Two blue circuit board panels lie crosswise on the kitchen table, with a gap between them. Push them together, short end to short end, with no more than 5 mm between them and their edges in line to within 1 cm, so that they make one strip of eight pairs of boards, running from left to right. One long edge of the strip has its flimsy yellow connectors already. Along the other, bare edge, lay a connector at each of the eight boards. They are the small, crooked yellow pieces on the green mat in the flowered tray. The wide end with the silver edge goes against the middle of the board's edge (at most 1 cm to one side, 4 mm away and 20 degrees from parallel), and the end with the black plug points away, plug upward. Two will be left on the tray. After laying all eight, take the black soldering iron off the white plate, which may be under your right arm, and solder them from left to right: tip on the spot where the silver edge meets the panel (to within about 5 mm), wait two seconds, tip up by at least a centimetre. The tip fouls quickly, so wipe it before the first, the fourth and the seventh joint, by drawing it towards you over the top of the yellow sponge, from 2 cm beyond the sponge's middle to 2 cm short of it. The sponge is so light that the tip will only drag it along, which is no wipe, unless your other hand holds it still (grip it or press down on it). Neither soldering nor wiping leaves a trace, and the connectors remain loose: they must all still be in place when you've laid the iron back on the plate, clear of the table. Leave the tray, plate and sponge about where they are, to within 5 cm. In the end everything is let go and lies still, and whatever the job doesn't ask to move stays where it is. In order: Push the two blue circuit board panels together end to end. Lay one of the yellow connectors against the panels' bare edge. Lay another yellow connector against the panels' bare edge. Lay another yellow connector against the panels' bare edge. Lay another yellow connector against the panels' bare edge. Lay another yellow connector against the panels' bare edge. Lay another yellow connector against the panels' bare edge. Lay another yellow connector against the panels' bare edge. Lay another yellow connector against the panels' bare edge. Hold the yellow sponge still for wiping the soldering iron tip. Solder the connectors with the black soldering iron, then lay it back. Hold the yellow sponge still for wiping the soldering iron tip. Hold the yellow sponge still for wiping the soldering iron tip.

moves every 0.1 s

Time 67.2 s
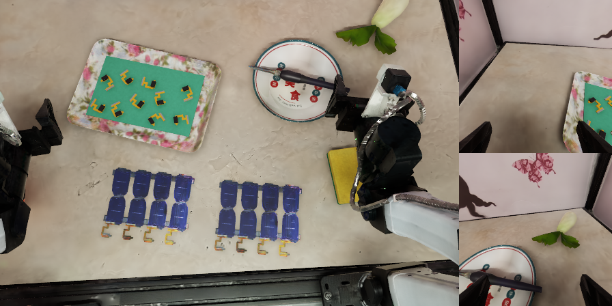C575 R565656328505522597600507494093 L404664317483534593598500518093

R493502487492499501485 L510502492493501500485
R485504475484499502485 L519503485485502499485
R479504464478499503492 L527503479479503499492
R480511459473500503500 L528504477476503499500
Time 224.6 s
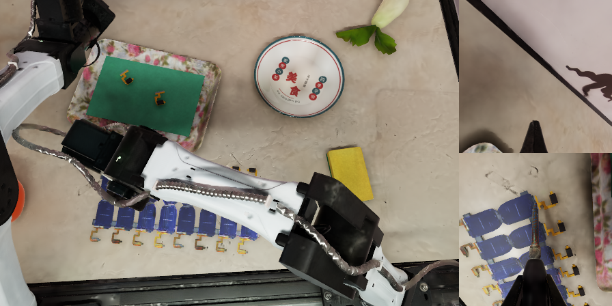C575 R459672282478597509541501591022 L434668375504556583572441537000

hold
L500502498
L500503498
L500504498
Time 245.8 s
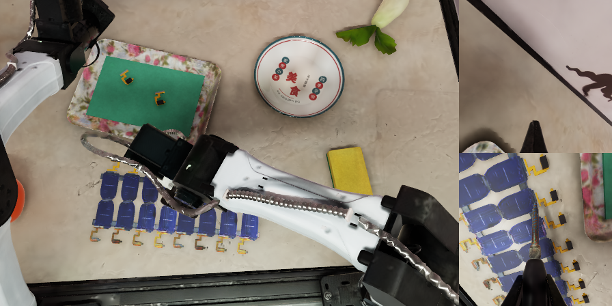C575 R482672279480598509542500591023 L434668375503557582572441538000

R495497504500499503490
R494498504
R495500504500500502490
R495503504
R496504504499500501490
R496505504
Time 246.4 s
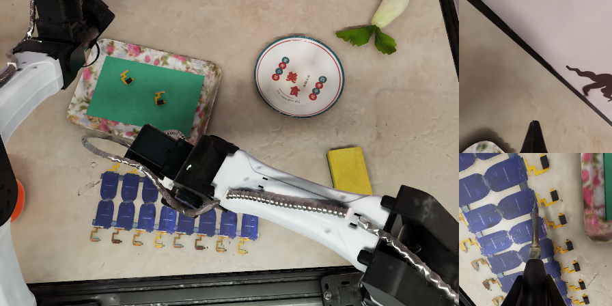C575 R482672279480598509541500591023 L434667375503557582572441538000

R496504504
R496504504
R496503504
R496503504
R496503503
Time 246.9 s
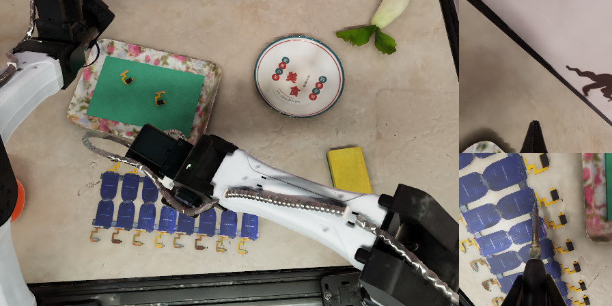C575 R482673279481598509541500591023 L434667375503557582572441538000

R496502503
R496500502
R496498502
R497497502
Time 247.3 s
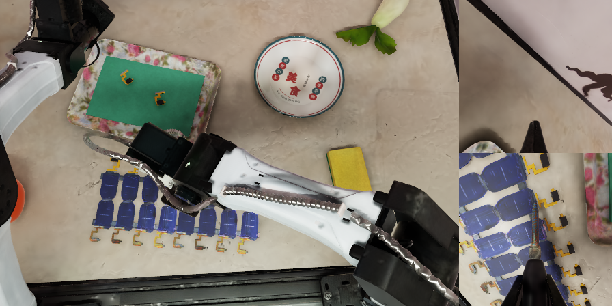C575 R482674279480598508541501591023 L434667375503557582572441538000

R498497502
R498497501
R498497501
R498498501
hold
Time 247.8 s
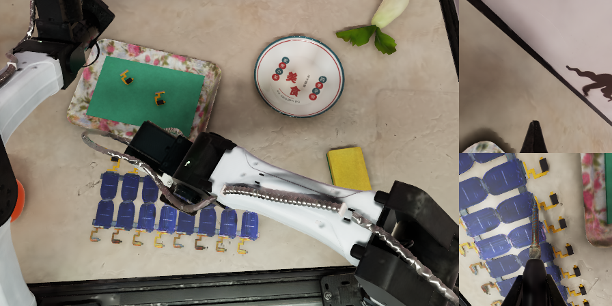C575 R481673280479597508541501591023 L434667375503557582572441538000

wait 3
R501502499
R502503499500500498490
R502505498
R503506498
R503506498499500498490
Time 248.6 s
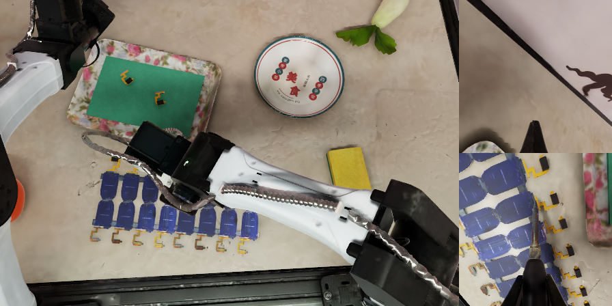C575 R481674280480598508541501591023 L434667375503557582572441538000

R503506498
R503506498
R503505498
R502504498
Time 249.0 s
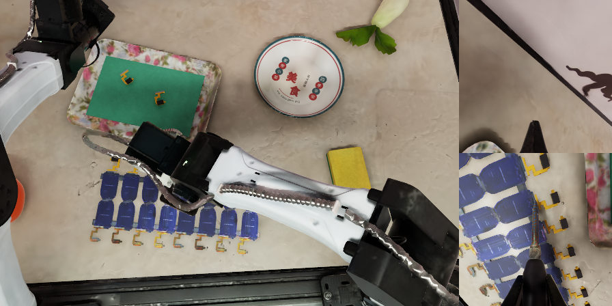C575 R481675280481598508541501591023 L434667375503557582572441538000

R502504499500500498490
R503504499
R502504499
R502502499
R502501499
R502501499
R502501499
R502501499
R502501499
R502501499
R502501499
R502501499
R502501499
R502501499
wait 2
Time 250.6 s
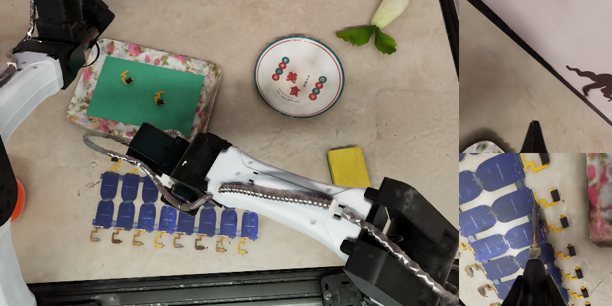C575 R481675280482598508541501591023 L434667375503557582572441538000

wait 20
R499495501500500501490
R498491501501500503490
R497485501502500504490
R496480501503500505490
R494478503503500506490
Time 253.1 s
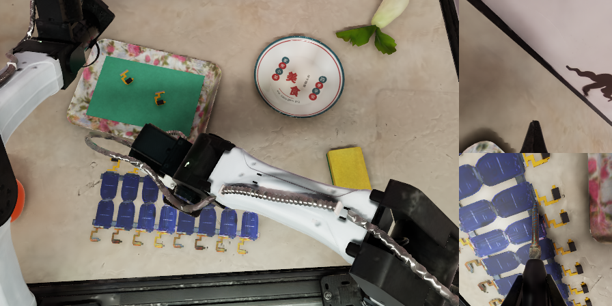C575 R483674279482598507541501591023 L434667375503557582572441538000

R492477505504500507490
R491480505504500507490
R491482505504500506490
R504481506503500506490 L513494500502502499500
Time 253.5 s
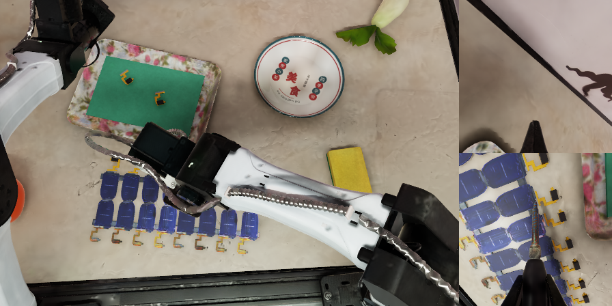C575 R483672279481598508541500591023 L434667375503557582572441538000

R517477507503500505490 L525488500505505499500
R527477507503500505490 L536486499506507499500
R531479511503500506490 L547484497507509499500
R531485510502499505490 L550483495507509499500
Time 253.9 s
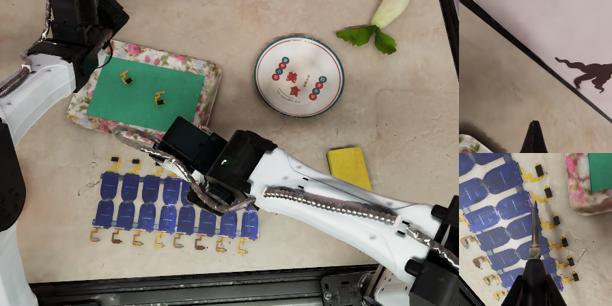C575 R493669280481598509543500590023 L442666374508554584573440532000

R519489507502498505490 L536484496506507499500
R517489507502497505490 L532483496506506498500
R519489507502497505490 L533481495506506498500
R527489508502498505490 L540480493506507498500
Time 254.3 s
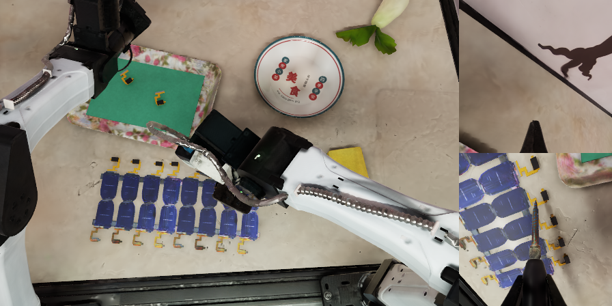C575 R505669281483598508543500590023 L455665373515551584575439524000

R518488508502498506490 L533481494506506498500
R519488507502497505490 L537483491505507498500
R521490507502497505490 L536485489504507498500
R529491507502497505490 L540487487503508499500
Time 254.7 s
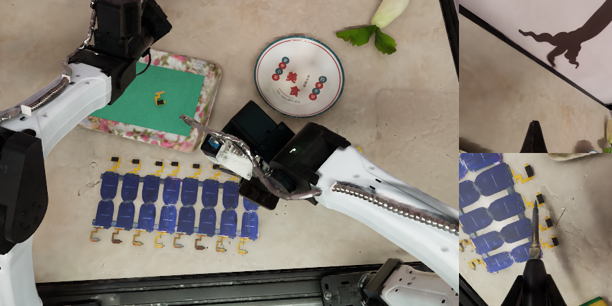C575 R515668282482598508544500590023 L467664370522550584576438517000

R520490506502497505490 L530487490503506499500
R519490506502496505490 L533487488503506499500
R520491506502496504490 L535487487503507499500
R530492507502497504490 L540487484503508498500
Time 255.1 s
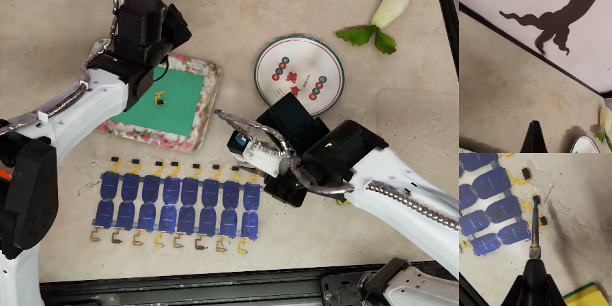C575 R525668283482598508544501590023 L478664366527550582577438512000

R520491506502497504490 L531487488503506498500
R520491506502496504490 L532487486503506498500
R522492506502495504490 L533488485502507498500
R531493506502496504490 L538488481502508498500
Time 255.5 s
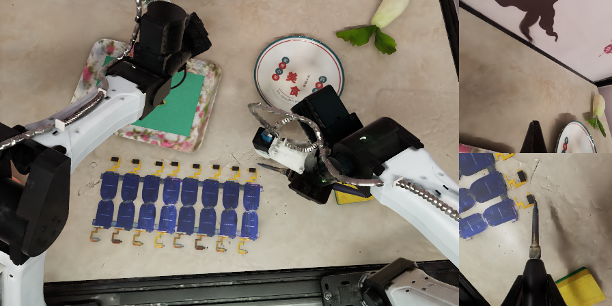C575 R536668284482598507545502589023 L488663362533549580578438506000

R521492505502496504490 L530488485502506498500
R520492505502495504490 L532488483502507498500
R523493505502494504490 L533488482502507498500
R532493506502496503490 L537488478502508498500
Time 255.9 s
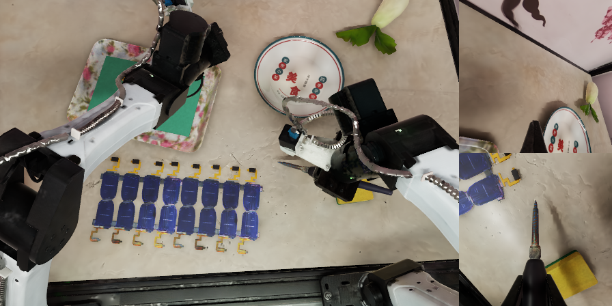C575 R546667285482598507546502589023 L499663357539549578578438500000

R521493505503495503490 L529488483502506498500
R520493505503494503490 L531488481502507498500
R524494505502494504490 L531488480502507498500
R533493507502496503490 L536488476502508498500
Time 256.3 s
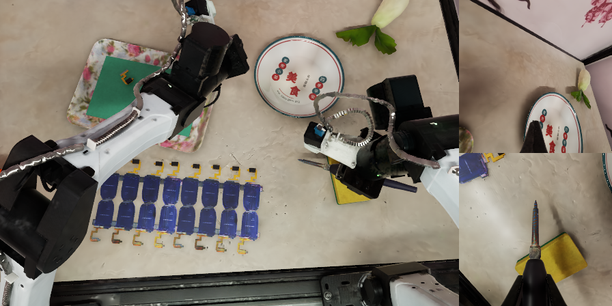C575 R556667286482598507546502589023 L509663351545549575578438495000

R522493506502495503490 L527488482502506498500
R520493506503494503490 L530487478502507498500
R524493509503494503490 L530488477502507498500
R533493511503496503490 L534488473502508498500
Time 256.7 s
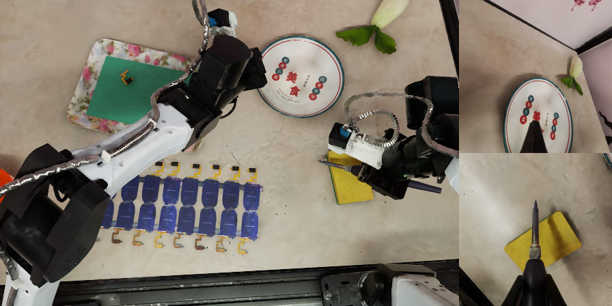C575 R566667285482598505545503589023 L518664344550549571577438489000

R523492512503495503490 L526487480502506498500
R521491512504494503490 L527487477502506498500
R523491512505495502490 L528487476502507498500
R530492512504496502490 L532487472502508498500
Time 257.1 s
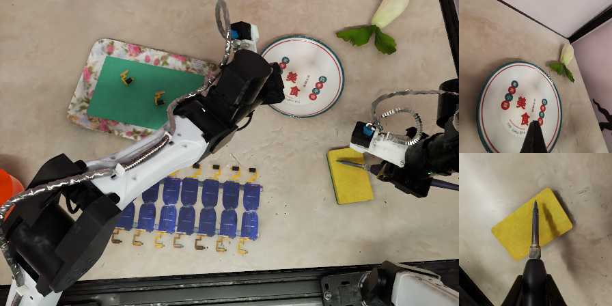C575 R575668286481598505545504589023 L527664336555549568576438483000

R522492512504496502490 L524487478502506498500
R513497512504495502490 L526487475502506497500
R507502511504496502490 L526487474501507497500
R507506511504497502490 L530487470501508497500
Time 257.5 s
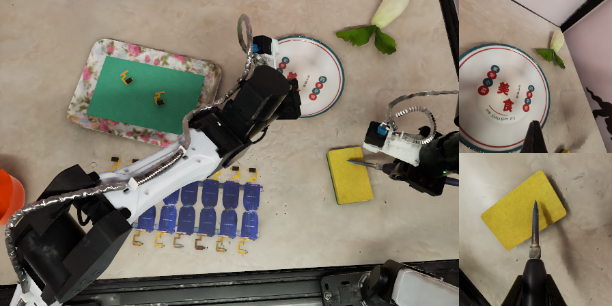C575 R580668287481598504543504590023 L534664329559549564575438479000

R505505511504498502490 L523487476501506497500
R502505510504499502490 L524487474502506497500
R500504509504499502490 L524487472502507497500
R500505509504499502490 L528487467501508497500
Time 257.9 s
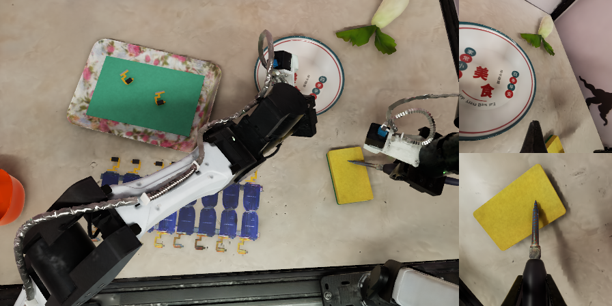C575 R581671287481598505542504591023 L543663320564549559573438473000

R500503509504500502490 L522487474501506498500
R500502509503500502490 L521495473500506499500
R500502509503500502490 L520502474500506500500
R500502509503500502490 L521508470499507501500
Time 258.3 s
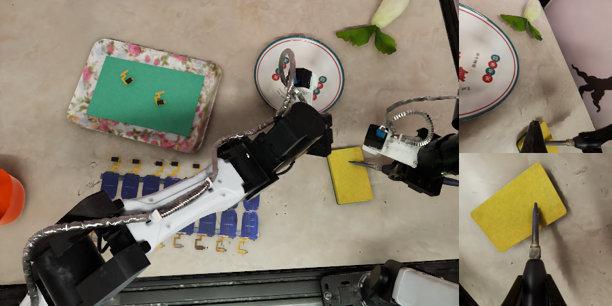C575 R581672287481598505542504591023 L550663311568549554571438468000

R500502508503500502490 L521516468498507502500
R500501508503500502490 L522525465497507503500
R500501508503500502490 L518530470497506504500
R500500508503500502490 L515537473496506505500
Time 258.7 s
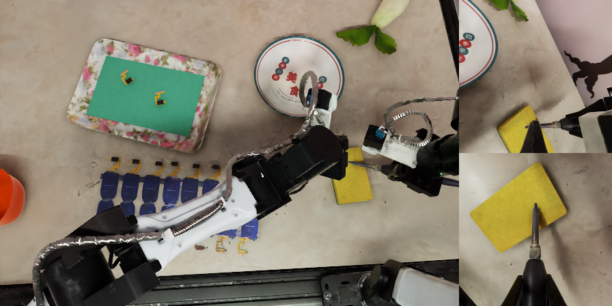C575 R581673287481598505542503591023 L557666301571550549569438463000

R500500508503500502490 L511540477496505506500
R500500508503500502490 L508533483497503505500
R500500508503500502490 L506530486497503504500
R500500508503500502490 L504530489497502504500
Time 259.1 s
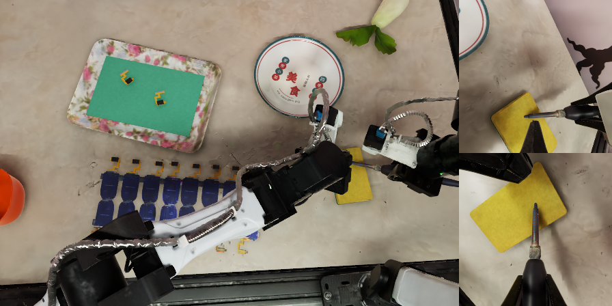C575 R581673287481598505542504591023 L559672295571554545570440462000

R500499507503500501490 L502527493498501504500
R499499506 L501529494497501504500
R499498506 L500528495497501504500
R499499505 L500527496498501504500
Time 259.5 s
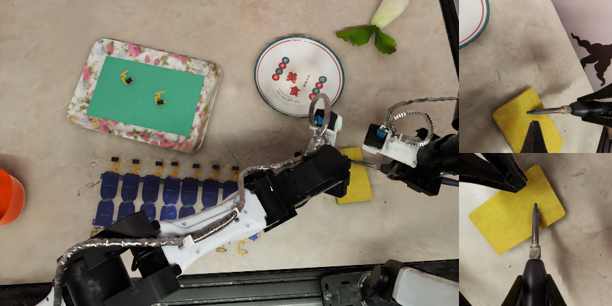C575 R581673288479598506542503591023 L559675295570555544571441462000

R500498504 L500527496498501504500
R501498502 L500527496498501504500
L500524496498501503500
R501499499 L500523496498501503500
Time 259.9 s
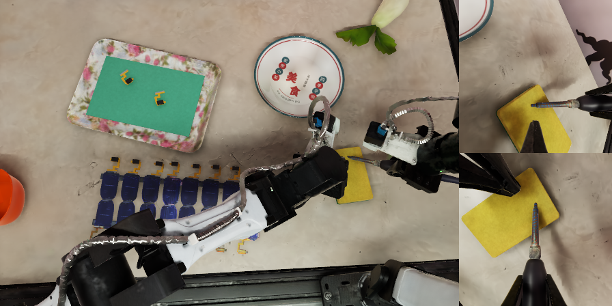C575 R581673290479597508542501591023 L559678294569557544572441462000

R501499498 L500522496498501503500
R501499498 L500522496498501503500
R501499498 L500522496498501503500
R501499498 L500520496498501503500
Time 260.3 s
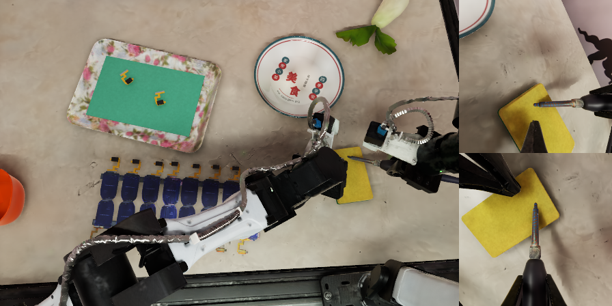C575 R581673290479597508542501591023 L559680294569558544572442463000

R501499498 L500518496498501503500
R501499498 L500518496
R501499498 L500518497
L500518497
L501515497
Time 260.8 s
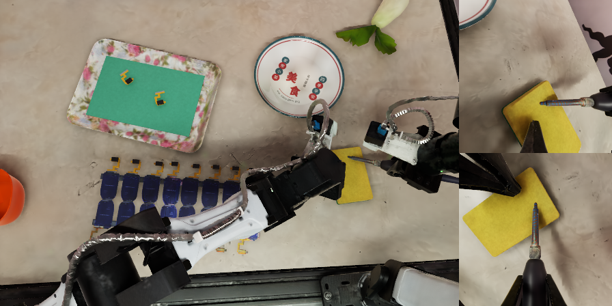C575 R581673289479597508542501591023 L558682294568559543573443463000

L501507498
L501503498
L500504498
L500503498
L500503498
L500503499
L500503499
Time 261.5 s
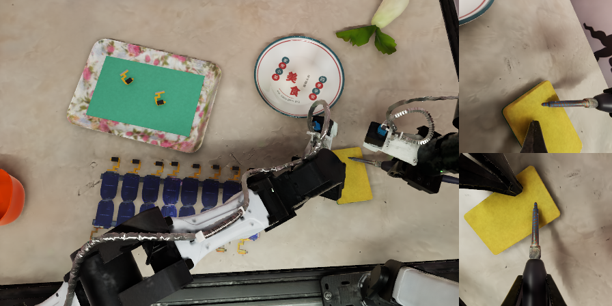C575 R581673289480598507542502591023 L559683294568559543573443463000

L500503499
L499503499
L499503499
L499503499
L499503499
L499503499
L499502499
L499502499
L499502499
L499502499
L499502499
L499502499
R500501501 L499504499
R500502501 L499505499
R500502498 L499505499
R500502495 L499505499
R501502487 L499505499
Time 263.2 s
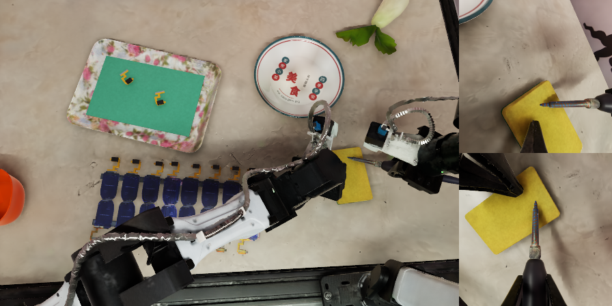C575 R581673289480598508542501591023 L559683294568559543573443463000

R501504478 L499505499
R502505471 L499505499
R502506469 L498505499
R501505469497498502490 L498504499
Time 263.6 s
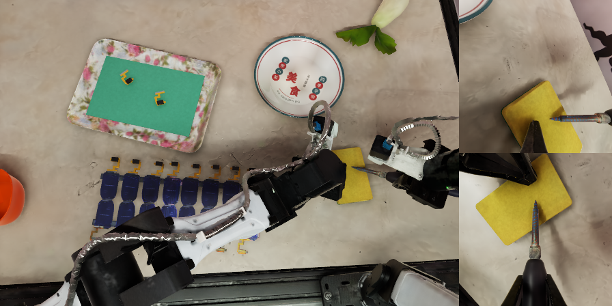C575 R583672282481598510543499590023 L559683294568559543573443463000

R501506468497498502490 L498504499
R500506467497498502490 L498504499
R499506467497498502490 L498504499
R497505473497498502490 L498504499
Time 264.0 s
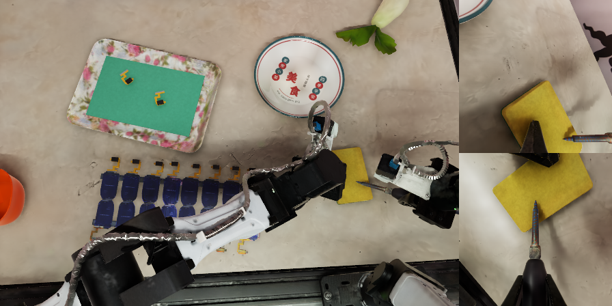C575 R585672275482598511543498590023 L559683294568559543573443463000

R496505479497497502490 L498504499
R496499486497498503490 L498504499
R496493490496498503490 L498504499
R496494492497499502490 L499500500500500500500
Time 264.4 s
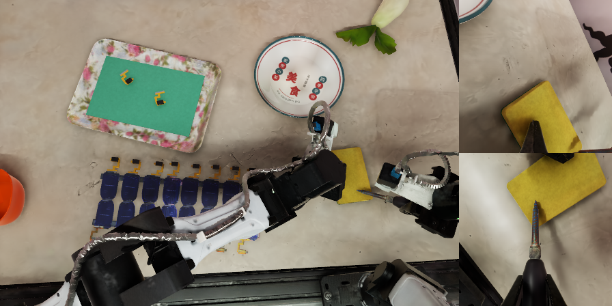C575 R584671271481598509542500591023 L559683294568559543573443463000

R498495495 L499495500
R498498496 L500491500500500499500
R499500496 L500487500
R499501497 L501480501501500497500
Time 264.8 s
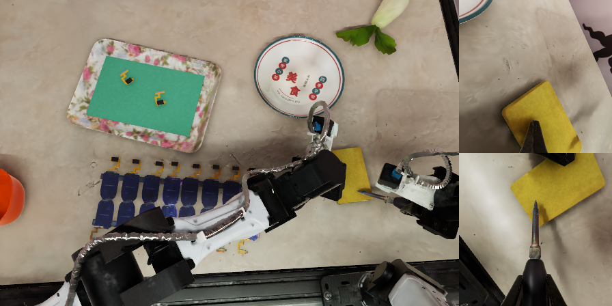C575 R584670271480598509542500591023 L559683294568559543573442463000

R500500498 L502473501502500496500
R500500498 L501459504503499494500
L501445507504499492500
L497434516505497490500
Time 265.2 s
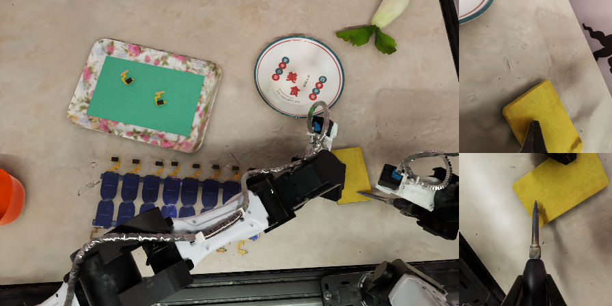C575 R584670270480598508541501591023 L559683294568559543573443463000

L494424525506495488500
L497426525507495488500
L500429523507496487500
L500432523507496487500
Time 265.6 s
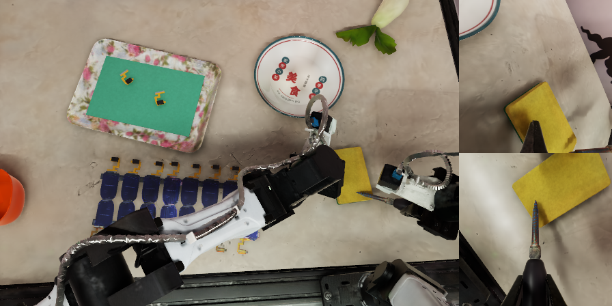C575 R584670270480598508541501591023 L557680294568560543573442464000

R496491501 L494430532508494486500
R496490501 L495430531508494486500
R497492501 L497430529508495486500
R497497499 L502432523508496487500
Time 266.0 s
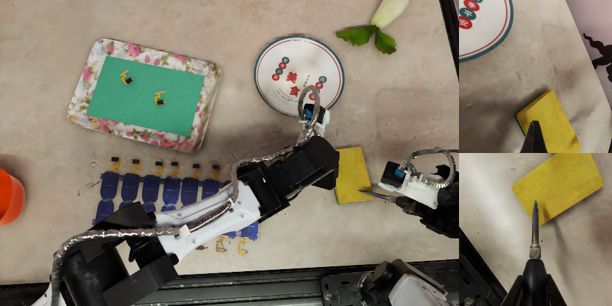C575 R584668271480598508541501591023 L555678298567559545574442466000

R493489499 L497429529509495486500
R493489500 L498429528509495486500
R494490500 L499429527509495486500
R496496498 L501431523509496486500
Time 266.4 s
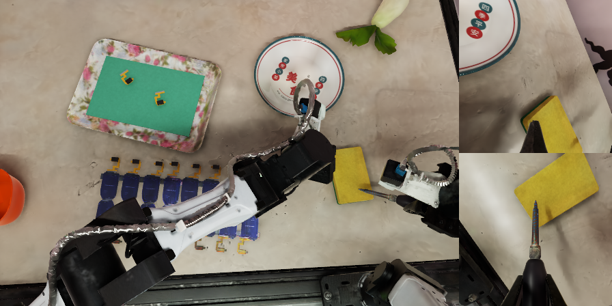C575 R583665271480598508541501591023 L553678301566559546574442467000

R494494498 L500429525509495486500
R495494500 L500430523509496486500
R496494500 L501430523509496486500
R497497500 L502430521509496486500
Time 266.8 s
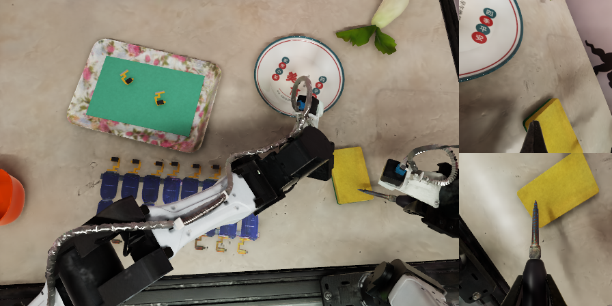C575 R582664271480598507541502591023 L552677302566559547575442468000

R483497501 L494432531509494487500
R483497502 L495432530509494487500
R487498501 L495432529509494487500
R495501499499503501490 L499432523509496487500
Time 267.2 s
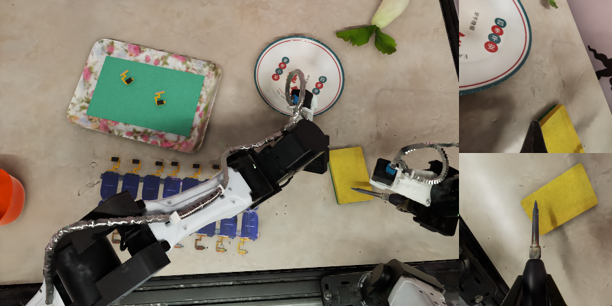C575 R579663271480598508539500592023 L550677306565559548575442469000

R483501500499503502490 L494432531509494487500
R483501500 L494433529509494487500
R485501500 L495433528509495487500
R479500500500503501490 L490433535510493487500
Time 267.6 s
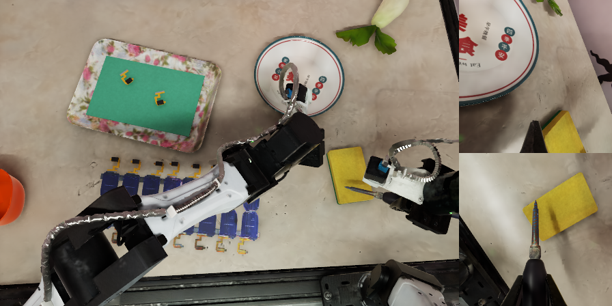C575 R576662272480598508539501592023 L548677309564559550576442471000

R481501499 L493433530510494487500
R485502499 L496433527510495488500
R493504498499504501490 L498433523510496488500
R480505499499503502490 L492433531510494488500
